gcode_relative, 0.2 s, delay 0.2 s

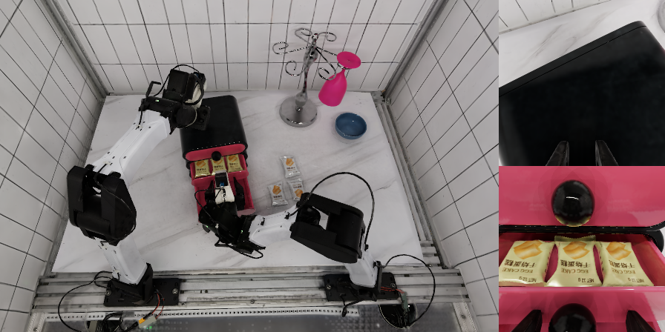R 294 83 92, 96 13 -25, 14 -99 2, 65. L 469 149 201, 60 -19 -78, -31 -95 0, 22. Camera -109 22 884, 50 -2 -86, -3 -100 1

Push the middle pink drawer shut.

T1 G91 G1 X13.7 Y2.0 Z-0.6 A0.0 B-0.4 C0.1 S66.3
T2 G91 G1 X0.0 Y-0.4 Z0.0 A0.3 B0.0 C-0.2 S21.7
